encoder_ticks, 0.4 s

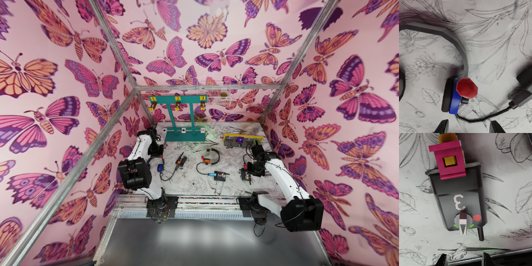R joints 4 65 49 -74 -1 21, 163 -290 104, 1 2 -100, -30 -95 -2, 29. L joints 11 94 78 -76 1 -1, 280 356 129, -2 -2 -100, 21 -98 2, 35. Camera -107 35 872, 63 3 -78, 2 -100 -2
2090,2792,2611,1209,2039,2286,29,2171,3121,2941,1183,2056,2040,35

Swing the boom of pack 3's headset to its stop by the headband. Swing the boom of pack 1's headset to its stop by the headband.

2094,2783,2634,1171,2051,2302,30,2166,3115,2942,1187,2039,2035,36
